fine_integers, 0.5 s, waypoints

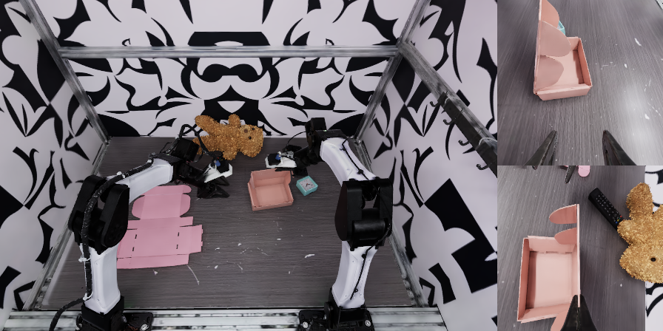R 440 -169 166, 21 62 -76, 92 15 37, 1. L 389 11 120, -1 -80 -60, -100 0 1, 45. Camera -120 -52 878, 63 -2 -78, -1 -100 1
44022,-16949,16555,-16480,-22060,-9737,87,38887,1071,12014,16702,-16518,8213,4529

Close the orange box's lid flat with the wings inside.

43541,-16514,16599,-16226,-21792,-10099,0,38883,1067,12019,16702,-16518,8213,4458
